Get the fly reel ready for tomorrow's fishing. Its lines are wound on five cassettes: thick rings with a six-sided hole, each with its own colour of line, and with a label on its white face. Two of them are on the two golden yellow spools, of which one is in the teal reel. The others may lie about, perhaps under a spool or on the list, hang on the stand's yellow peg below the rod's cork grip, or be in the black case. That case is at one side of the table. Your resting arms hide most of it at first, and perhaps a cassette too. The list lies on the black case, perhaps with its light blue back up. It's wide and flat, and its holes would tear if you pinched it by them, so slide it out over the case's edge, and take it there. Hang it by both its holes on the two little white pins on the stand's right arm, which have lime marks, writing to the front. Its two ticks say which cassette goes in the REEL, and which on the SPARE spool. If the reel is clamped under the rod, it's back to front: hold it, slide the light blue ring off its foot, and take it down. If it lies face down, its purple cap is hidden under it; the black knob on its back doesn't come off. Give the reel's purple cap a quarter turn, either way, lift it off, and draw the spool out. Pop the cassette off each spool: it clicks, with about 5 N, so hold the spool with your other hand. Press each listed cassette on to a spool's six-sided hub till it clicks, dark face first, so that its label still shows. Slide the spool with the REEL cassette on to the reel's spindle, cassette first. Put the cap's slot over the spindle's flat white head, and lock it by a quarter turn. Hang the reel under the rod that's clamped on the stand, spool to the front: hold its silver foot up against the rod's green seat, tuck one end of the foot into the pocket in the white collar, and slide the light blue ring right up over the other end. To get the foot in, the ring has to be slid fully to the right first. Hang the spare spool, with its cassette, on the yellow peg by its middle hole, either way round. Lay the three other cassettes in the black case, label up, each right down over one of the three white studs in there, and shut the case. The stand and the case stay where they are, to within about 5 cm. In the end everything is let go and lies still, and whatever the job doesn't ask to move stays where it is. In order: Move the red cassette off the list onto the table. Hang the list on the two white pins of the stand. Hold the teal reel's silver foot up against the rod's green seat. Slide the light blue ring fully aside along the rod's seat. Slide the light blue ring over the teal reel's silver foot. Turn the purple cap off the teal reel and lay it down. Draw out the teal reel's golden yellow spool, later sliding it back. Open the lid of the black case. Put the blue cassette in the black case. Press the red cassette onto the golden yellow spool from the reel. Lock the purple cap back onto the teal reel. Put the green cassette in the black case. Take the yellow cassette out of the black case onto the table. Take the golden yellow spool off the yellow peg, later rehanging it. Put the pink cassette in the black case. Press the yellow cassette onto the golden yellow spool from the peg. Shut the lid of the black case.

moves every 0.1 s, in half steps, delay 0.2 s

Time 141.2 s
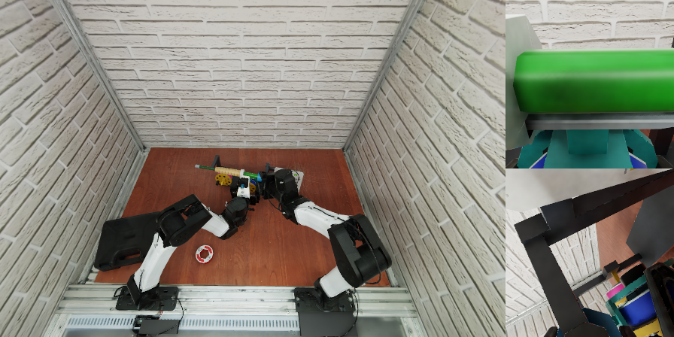C550 R508676387451538578488586451039 L496692393520504598598500480079

R500500500500500500495
R500500500500500500507
hold
hold
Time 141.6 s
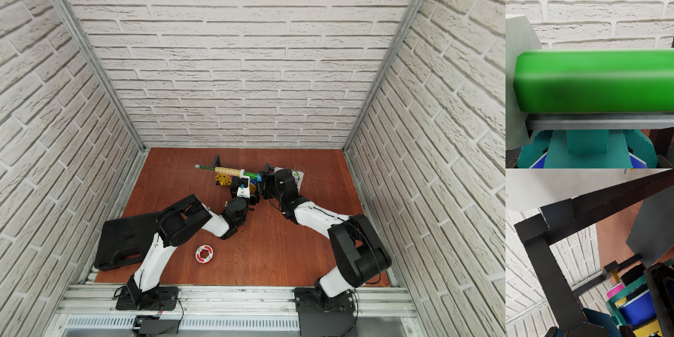C550 R508676387451538578488586451039 L496692393520504598598500480079

hold
R499500502
R496500503
R491500504
R486500504500502500500
R481500505
R478500506
R478500506
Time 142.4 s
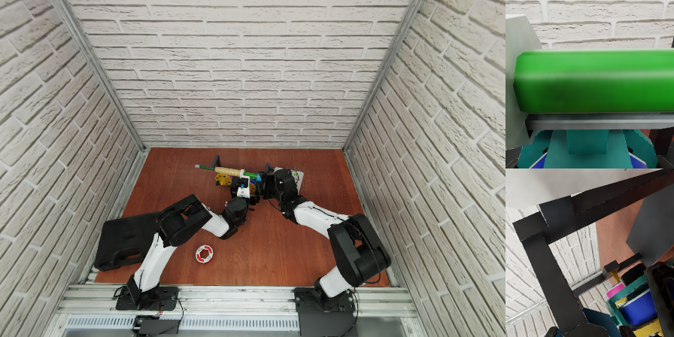C550 R507676387451538578489586451039 L496692393520504598598500480079

R480500507
R478500506
R479500504
R484500505
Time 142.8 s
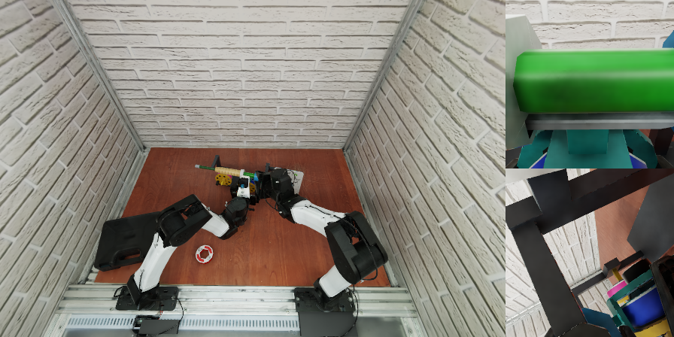C550 R504676388451538578489586451039 L496692393520504598598500480079

R489500503
R495500502
R495500502
R495500502
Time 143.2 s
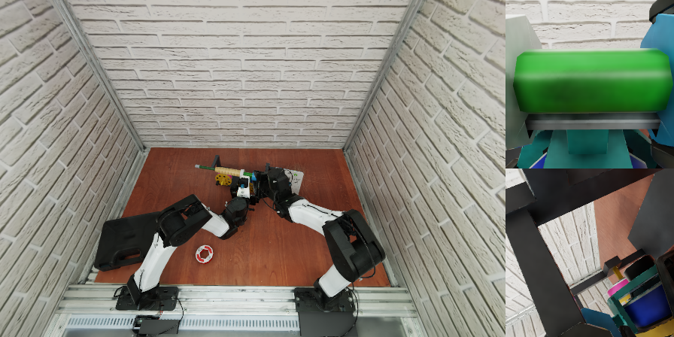C550 R502676388451538578489586451039 L496692393520504598598500480079

R495500502
hold
hold
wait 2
R499500502500500500518
